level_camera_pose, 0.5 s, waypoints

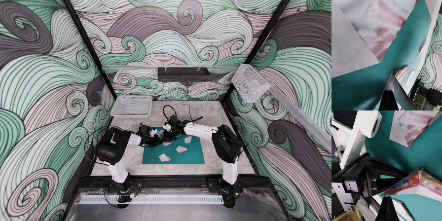R -21 728 325, -64 75 -13, 74 66 12, 0. L -31 784 331, 80 59 10, 59 -80 8, 0. Camera 800, 0 76 65, 100 0 0
R495682331436575487574566512000 L492696333580559510559420508000

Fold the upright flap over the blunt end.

R505693334438578490577563511000 L491698333577562510562422511000
